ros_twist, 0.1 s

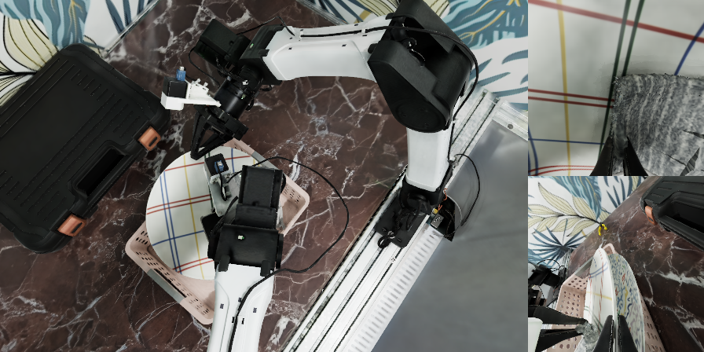R 377 -94 131, 1 94 -33, 76 -22 -61, 4. L 275 -38 89, 48 -6 -88, -46 -87 -19, 11. Camera 145 8 755, 17 -21 -96, -80 -60 -1

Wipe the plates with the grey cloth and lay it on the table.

right_twist: {linear: {x: 0.000, y: 0.000, z: 0.000}, angular: {x: 0.03, y: -0.03, z: 0.02}}
right_gripper: {position: 0.000}
left_twist: {linear: {x: 0.072, y: 0.074, z: 0.043}, angular: {x: 1.01, y: -0.10, z: -1.61}}
left_gripper: {position: 0.000}
